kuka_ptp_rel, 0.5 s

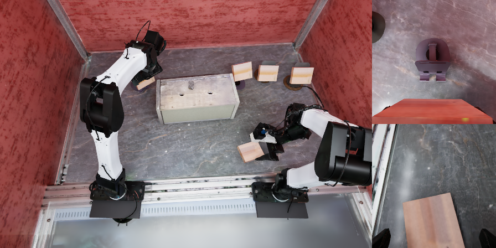R joints -11 84 38 -59 -41 -113, 168 -229 58, -7 67 -74, 99 11 0, 94. L joints -17 117 102 -58 -24 -51, 456 234 138, 37 31 -87, 61 -79 -2, 86. Camera -138 35 845, 46 2 -89, 1 -100 -1

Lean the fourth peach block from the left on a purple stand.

R: GRIP(95.4)
L: PTP_REL {A1 3.28, A2 4.49, A3 1.35, A4 2.22, A5 3.70, A6 2.47}
L: GRIP(44.9)
